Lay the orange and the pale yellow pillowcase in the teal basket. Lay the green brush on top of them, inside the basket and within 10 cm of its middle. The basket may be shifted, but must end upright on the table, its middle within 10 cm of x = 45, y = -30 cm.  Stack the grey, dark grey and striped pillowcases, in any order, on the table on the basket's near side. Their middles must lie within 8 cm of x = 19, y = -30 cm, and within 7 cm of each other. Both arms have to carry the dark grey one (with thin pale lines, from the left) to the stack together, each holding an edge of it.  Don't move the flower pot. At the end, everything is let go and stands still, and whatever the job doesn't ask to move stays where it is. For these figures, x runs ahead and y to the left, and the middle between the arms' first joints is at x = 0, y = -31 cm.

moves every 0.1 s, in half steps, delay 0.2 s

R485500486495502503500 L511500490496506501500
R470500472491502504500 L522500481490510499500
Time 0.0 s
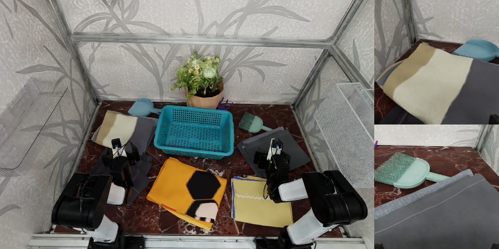C552 R599704377524532592597489478094 L433696374469518593595504531094

R450496448483506508494 L539500463482520499500
R438496430479510511494 L552502452475528500500
R439506418470516513493 L561516442467532502500
R447520412464520511500 L564534438458534503500
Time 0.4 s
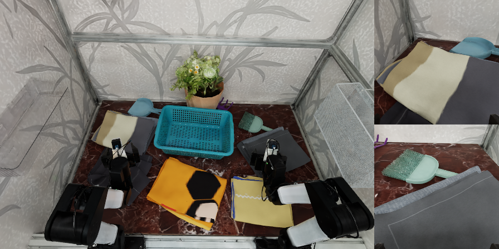C552 R591701374521535591598491481090 L435693371472520594596504527094

R453524411461524508494 L567550433449536505500
R455520410463524507500 L568556429447538505500
R456518406463526507494 L575552420445542506500
R459512403464526505500 L582544416443546506500
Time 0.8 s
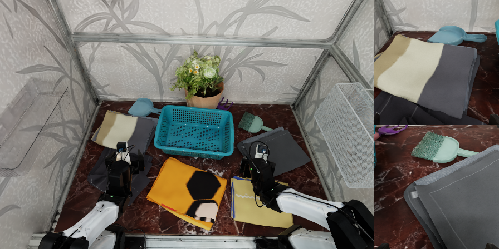C552 R576701363517548586598496482083 L445692363488532594599506510094

R455508397463528507493 L586548407441550505480
R450506390462530504495 L587558403439552505480
R445508380460530504492 L577564402441548505477
R444506376458530503494 L569560409447544505487
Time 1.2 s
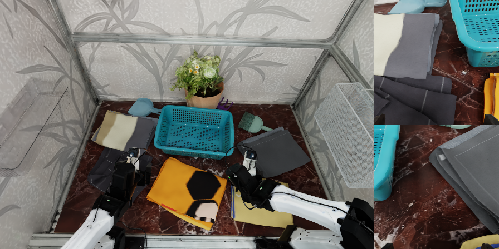C552 R561701350515564576598501480075 L458696351510552585598507484080

R440502373457530505492 L551540431460532502489
R439502370455530507494 L537522452473522499495
R445502378457528505493 L521506475484510498500
R453500388460526504495 L511496488493504496500
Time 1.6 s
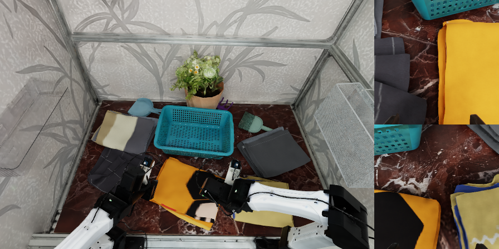C552 R543701333514578561596504474065 L468704338525571565592503461060

R477500415469524498500 L509488498
R492500438476520496500 L508484502
R514500462484514492500 L507484504
R522498479490510489500 L507484504
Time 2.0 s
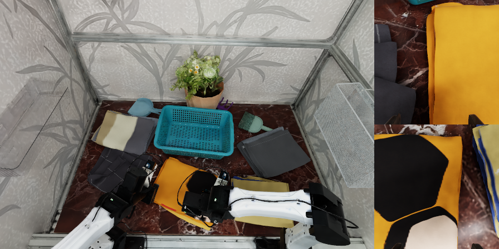C552 R530701318511588545594506466059 L469706336527575560591501458059

R524496488495506488500 L505486503
R521496491497504489500 L504492501
R520496493499502489500
R520496495499502489500
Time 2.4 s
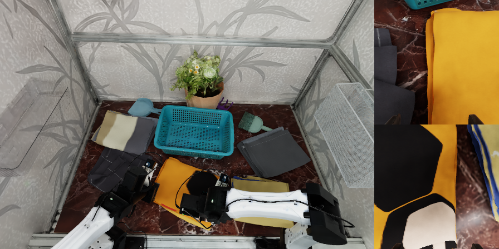C552 R530701315512591541592505461059 L470705336528574561591500459059

R518496496499500489500
R513496497500500492500
R509498498
R504498499
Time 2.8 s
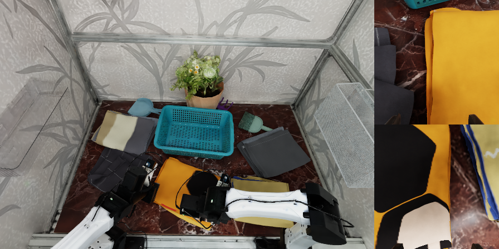C552 R531701315516590540592502460059 L470705336528575561591500458059

hold
hold
hold
hold
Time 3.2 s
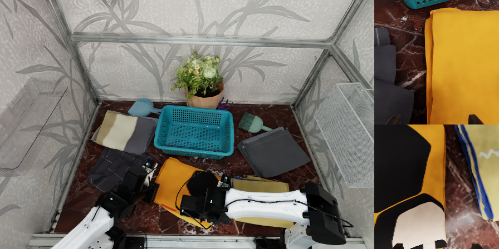C552 R532701314517590539592499460059 L470705336528574561591500458059

hold
R503514513 L505510512
R508528523 L512522524
R515552539502496501500 L521538545502498501500
R524570552 L528548559
R516562548502492501500 L527540555507496498500
R505558545503490505500 L524536552509496496500
